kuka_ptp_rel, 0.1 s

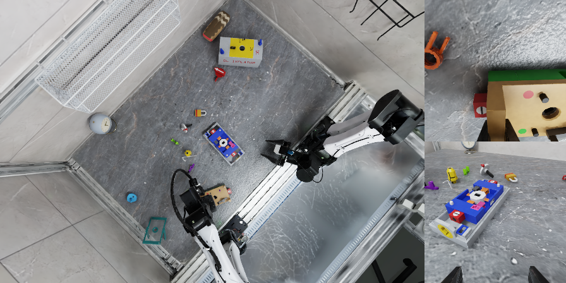R joints 90 74 7 24 61 39, 145 -90 72, 87 37 -32, 39 -92 0, 60. L joints -12 75 41 -57 -1 13, 182 264 50, -2 1 -100, -43 -90 0, 12. Camera 289 91 928, 5 -5 -100, -73 -68 0

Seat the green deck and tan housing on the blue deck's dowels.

R: GRIP(59.6)
L: PTP_REL {A1 0.09, A2 -0.04, A3 -0.04, A4 -0.01, A5 0.01, A6 0.21}
L: GRIP(5.1)
